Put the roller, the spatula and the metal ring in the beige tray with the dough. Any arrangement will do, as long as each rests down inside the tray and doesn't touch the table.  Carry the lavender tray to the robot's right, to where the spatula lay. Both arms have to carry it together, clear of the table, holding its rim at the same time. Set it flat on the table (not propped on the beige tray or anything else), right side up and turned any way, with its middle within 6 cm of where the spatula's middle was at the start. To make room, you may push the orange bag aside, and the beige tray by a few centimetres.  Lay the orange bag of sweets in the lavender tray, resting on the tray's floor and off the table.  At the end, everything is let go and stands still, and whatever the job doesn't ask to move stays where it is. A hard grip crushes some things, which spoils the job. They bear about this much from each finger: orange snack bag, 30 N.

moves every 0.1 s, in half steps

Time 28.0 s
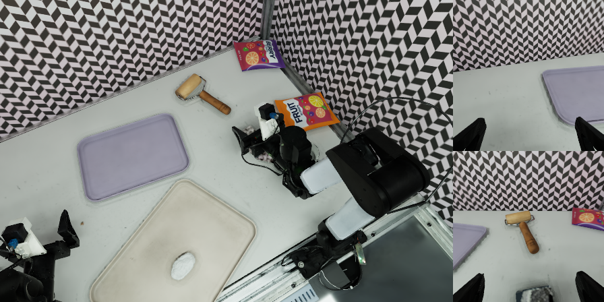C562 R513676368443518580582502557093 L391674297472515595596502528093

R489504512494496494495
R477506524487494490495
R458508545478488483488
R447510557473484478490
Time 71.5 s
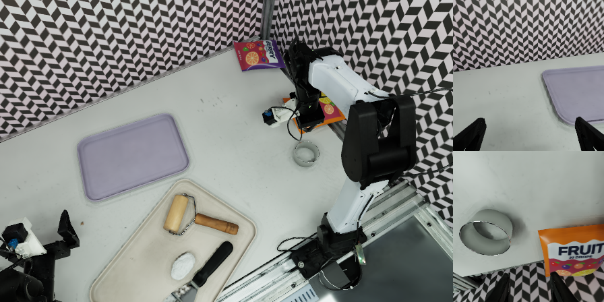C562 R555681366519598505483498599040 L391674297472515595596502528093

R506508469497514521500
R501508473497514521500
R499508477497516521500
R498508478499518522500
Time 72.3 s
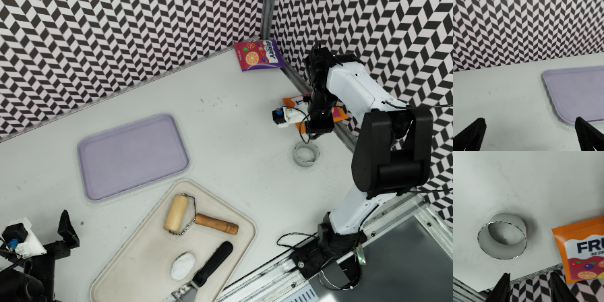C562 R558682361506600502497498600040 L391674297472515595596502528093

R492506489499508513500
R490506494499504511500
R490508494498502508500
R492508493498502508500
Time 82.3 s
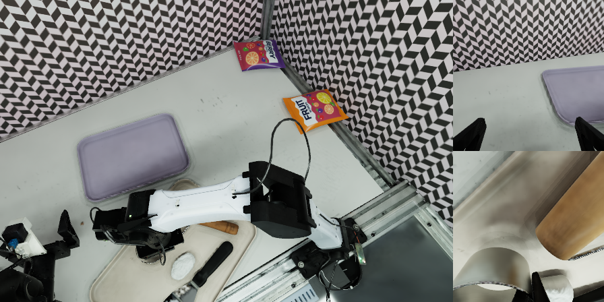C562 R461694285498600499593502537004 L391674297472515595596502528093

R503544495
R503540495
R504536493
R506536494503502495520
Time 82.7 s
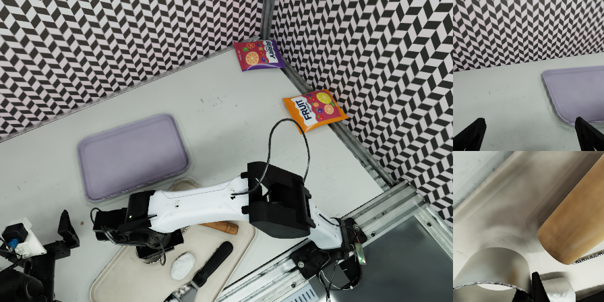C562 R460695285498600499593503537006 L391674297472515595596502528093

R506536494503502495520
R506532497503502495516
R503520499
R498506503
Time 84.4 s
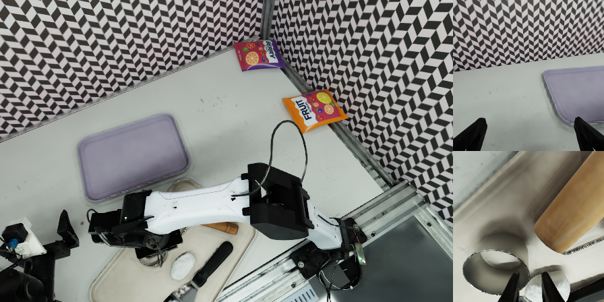C562 R461692286501600502593499537023 L391674297471515594596502529090

R496426585511488513500 L508508514494484494500
R493434570508490514500 L501506507496486495500
R492444571510488515500 L492500507495478493489
R490454575510486515500 L491496508495472493489
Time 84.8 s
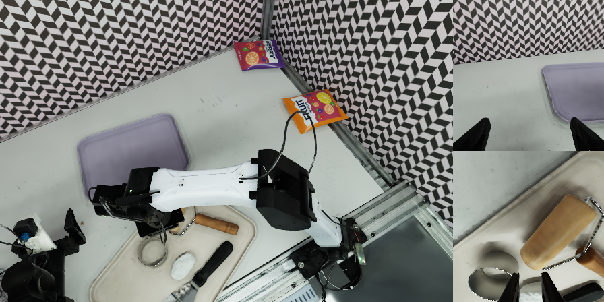C562 R461688296498600506592500538023 L393677298467519592594501533084

R488462587512486516500 L495496513494466490494
R486464575509488517500 L492498509493472492500
R485464579511488518500 L485504503492468491490
R485464579511486518500 L485506503491466488490
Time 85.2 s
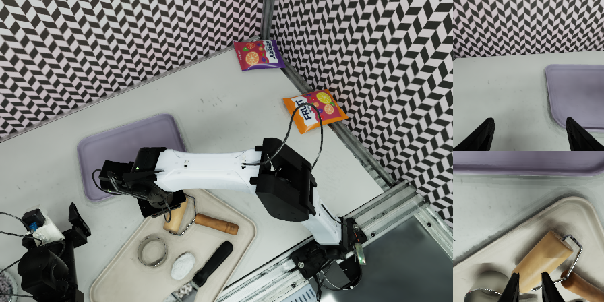C562 R460687309495599509591501542023 L395677301457524587590500544072

R483466587512486520500 L492504507491464488494
R486468570509488517500 L493502505494470490500
R486468577511488518500 L490502501494468490489
R484468581513486519500 L491506500493466487490
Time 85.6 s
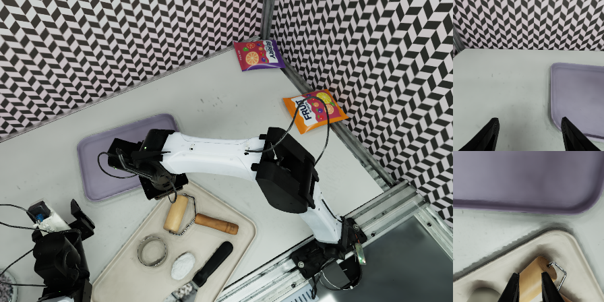C562 R460687320491599512589503545023 L396678303448529580584498555063

R481468590512484520500 L493504505492462486494
R484470574511488518500 L494504503494470490500
R484470578511488518505 L492512498492468489490
R478472580513486519500 L493522496489468487490
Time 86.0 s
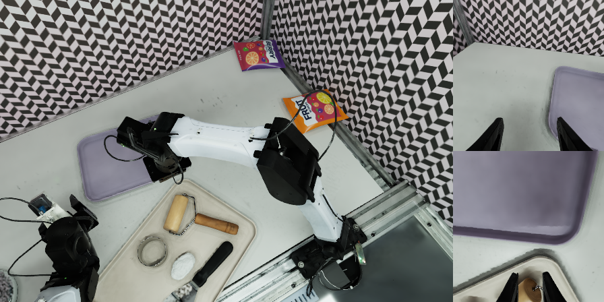C562 R460686331487598515588505547025 L398676305441532574577494563056

R475472589512484520500 L497522501488464484494
R473474572511486518500 L497518501491472488500
R472476578510488519500 L496520495491470488489
R469484579510486519500 L495526493489468487490
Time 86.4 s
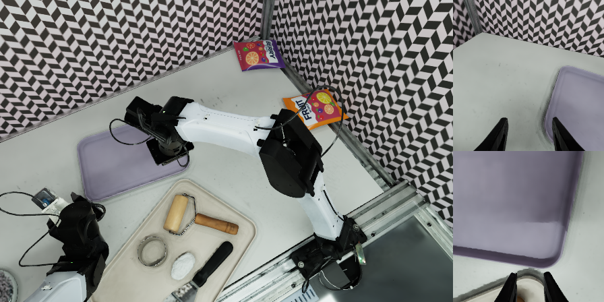C562 R459684344480596520586507551027 L398678307434538565567491573044

R468488590510484519500 L498522499487464486494
R470488573507486516500 L499518497490472490500
R472484578508486518500 L499520493490470490490
R469480579510486519500 L498524487489468487490
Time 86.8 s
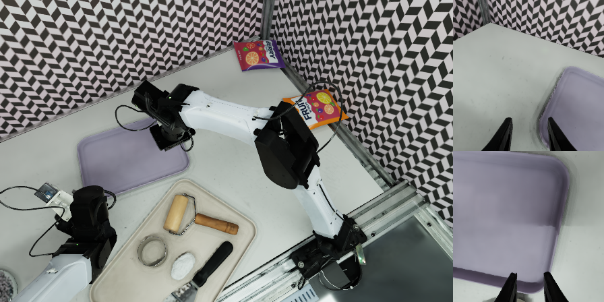C562 R458685355476595523584508554027 L400679310430544556557488581035

R468480590511484522500 L501524494489464487494
R469482572508486518500 L500518491492470491500
R472482578508486518500 L501520487490470490500
R471482580510486519500 L498522483490468490500
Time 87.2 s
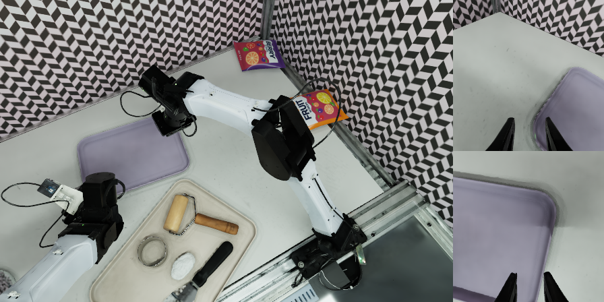C562 R458685366472593524582510556027 L401680312427549548548485587032

R470480582509484521500 L500520488490468490500
R473482572508486518500 L501518487491472492500
R477482565510486519500 L501518482489470491500
R477482553510486519500 L499518481489470491500
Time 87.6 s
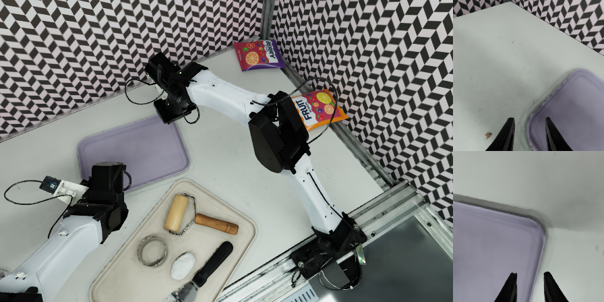C562 R456685376467591526580512559027 L402681314426554539535482592032

R474480545509486521500 L500514484491470492500
R474480543510486519500 L500514479490472494500
R473480540511486522500 L498516478490472494500
R474478538512486523500 L498514478491470492500
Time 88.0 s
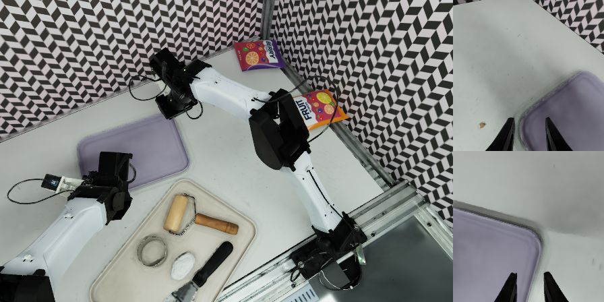C562 R455685381461588527577515562027 L404682315425560530521479595032

R475478536512486523500 L498514478491470492500
R480484528509488521500 L499512477491472492500
R483484527509488521500 L501514478489474491500
R484482525509488521500 L503516479489474491500
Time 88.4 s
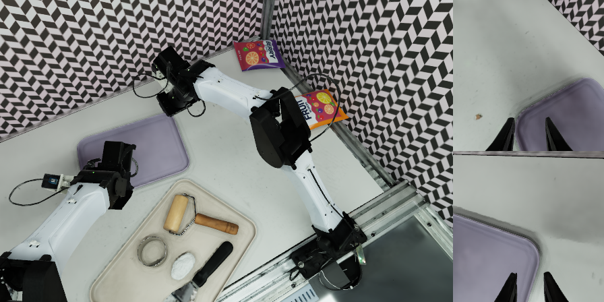C562 R454686384456585528574517565027 L404682317425563522508475597032

R483476522510490519500 L503516479488482493500
R483472518509492517500 L501516473486488497500
R483468513508492514500 L499514469485494498500
R484468512507492513500 L498512476486496501500
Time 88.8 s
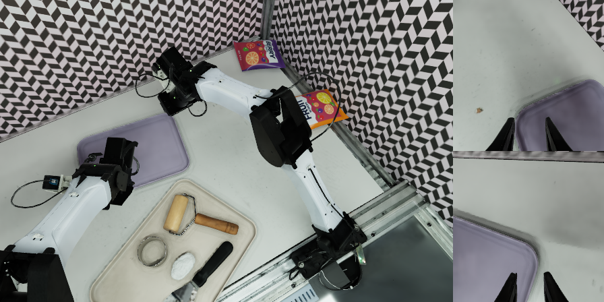C562 R454686385454584528573518566027 L404683316426565518502475597032

R485470510507492513500 L497510480486498501500
R487470511507492513500 L497510480487498502500
R490472510506494510500 L498508483488498500500
R493476508505496507500 L498506487492498502500
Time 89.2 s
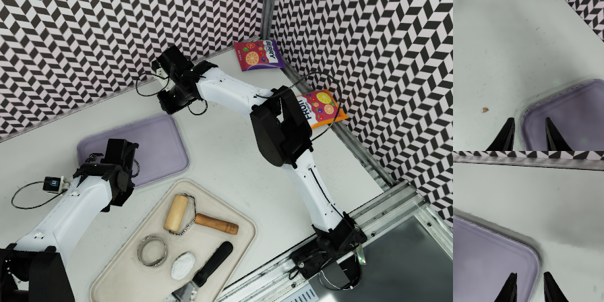C562 R453685386450582528571520568027 L404684315426566515501479598032

R495480504504498505500 L499502493
R496482503
R497484501
R500486500
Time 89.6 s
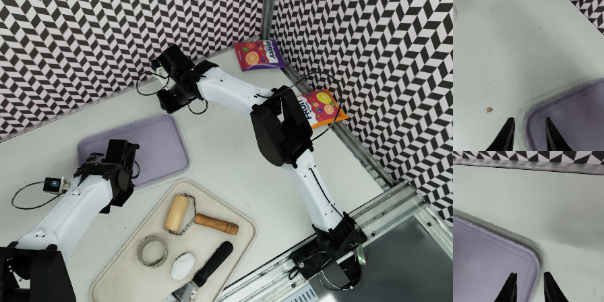C562 R452684387449581528570520569027 L404685314426566513500481598032

R500486500 L499496502
R500488500 L499496502
R500494500
hold
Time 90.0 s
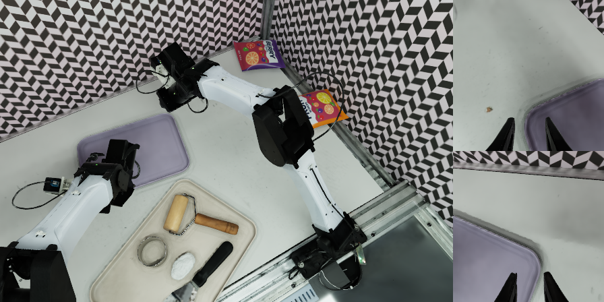C562 R452682387448580529569520569027 L404685314426566513500481598032

hold
hold
hold
hold
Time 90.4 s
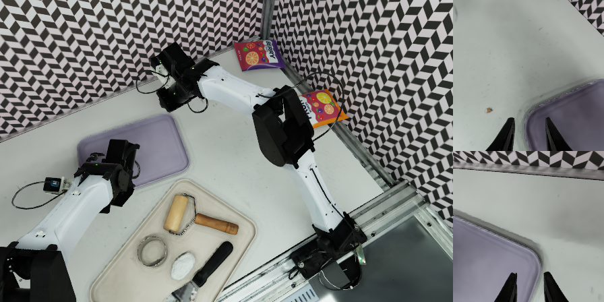C562 R452682387448580529569520569027 L404684314425565513500481598032

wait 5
R502520501 L499516502
R501538503 L500532504503500499500
R501560503 L498552503
R502570501498502499500 L498566499501500498500
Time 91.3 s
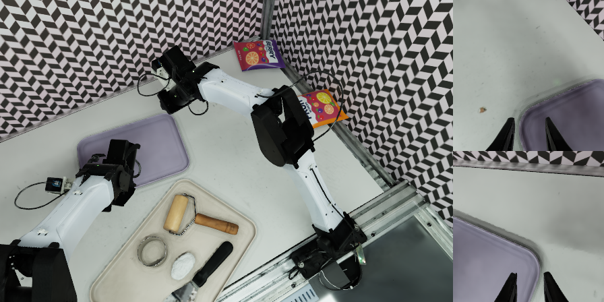C562 R452685387448580529569520569027 L404686315425565515500478597032

R499566502 L498568495
R498562503 L498558495
R497560505 L499546497
R498564503 L500540496
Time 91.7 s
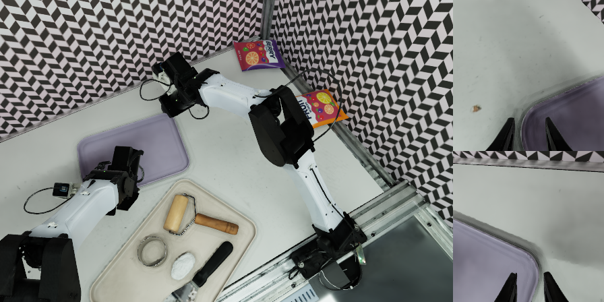C562 R452689387447579530569520570027 L404693315425565515500477597032

R502568501 L501538494
R503570499493502496500 L500538491
R504572497494502494500 L499538490
R504572497494502494500 L498538487
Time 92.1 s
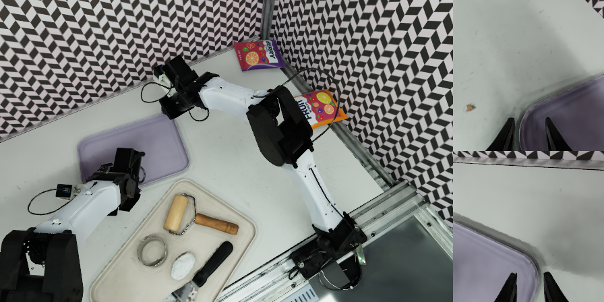C562 R451691388446578531569520570027 L405696316425565516500476597032

R504570497494502494500 L498538487
R506564497494502494500 L499532486
R506560497492502493500 L500526488
R506554497492502493500 L499522486
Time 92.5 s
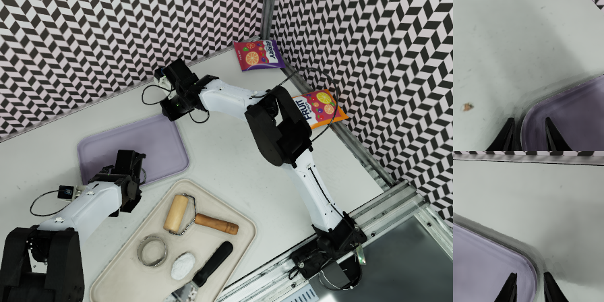C562 R451694388446578531569520570027 L405698316425565516500476597032

R505552496492502493500 L499520486
R505550496494502494500 L499520486
R505550496493502496500 L499520486
R506544497493502496500 L500518488
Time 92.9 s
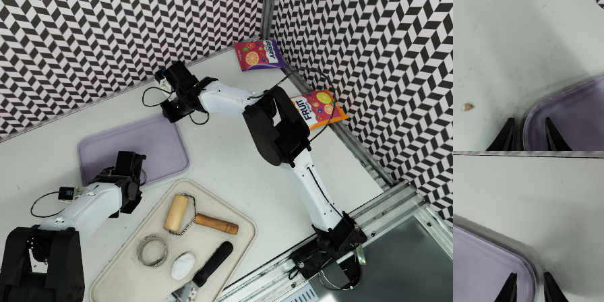C562 R451697388447579530569520569027 L405699315425565516500477597032

R505532496495502497500 L500512491
R504514497 L500508496
L500508496
L500508496
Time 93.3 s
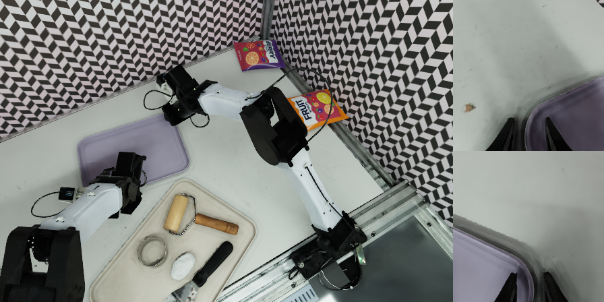C562 R452700387448580530570520569027 L404699315425564516501477597032

L500508496
L500508496
L500508496
L500508496
L500508496
L500508496
L502508497
L502506497
R502500497498500499472 L502506497499500497468
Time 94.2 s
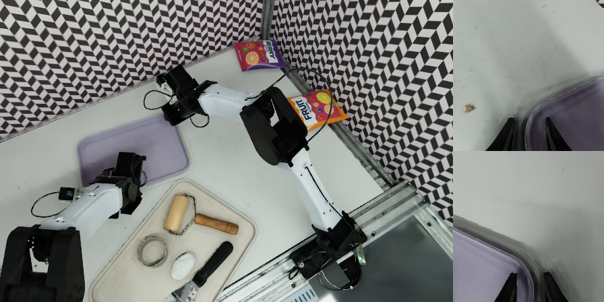C562 R452700387447580530570520569027 L404699315425564516501477597032

R502500497498500499472 L502508497499500497468
R502498501499500497488 L501504498499500497488
R503496504501502498493 L506506494495502497492
R503496504501502498493 L504506493497502498492
R503496504501502498493 L504504493497502498492
R503488504 L504496493
R503480504 L504488493
R503458504 L504466493
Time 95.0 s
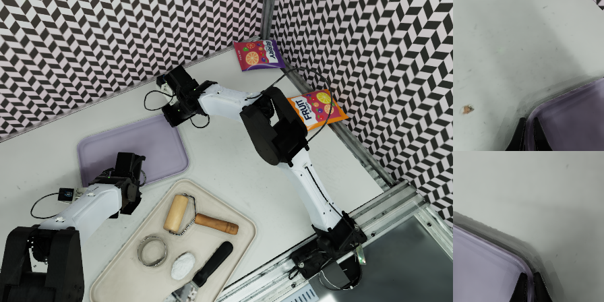C562 R452700386447580528569522569008 L404699315425564516500476597008

R503436504 L504446493
R503410504 L504416493
R500386504 L501390494
R495392509508502507493 L499398497
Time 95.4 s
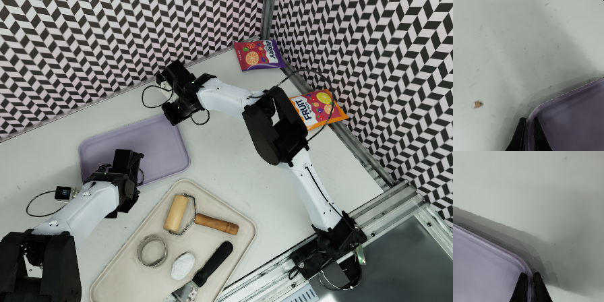C562 R454697384452585523570521568008 L405696314429569514499480598008

R489400515512502511493 L495410502502500508492
R485414519515502513493 L491426504506500510492
R481422521515500513493 L490434506508500511492
R480422523516500516493 L488434509508500514492
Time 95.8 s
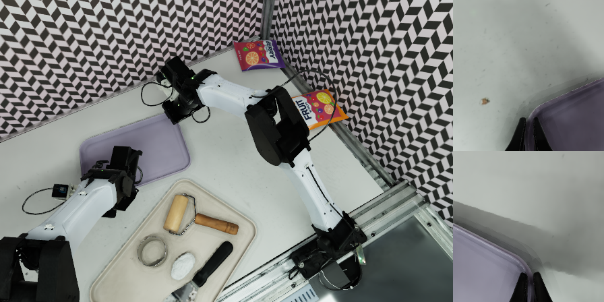C562 R455695383454586522571521567007 L406694313430571513500482598008

R476420526518500517493 L485434510510498515492
R477426524518500517493 L486438508510498515492
R478440522514500515493 L489450508508498514492
R483462518512500511493 L493470505506500510492
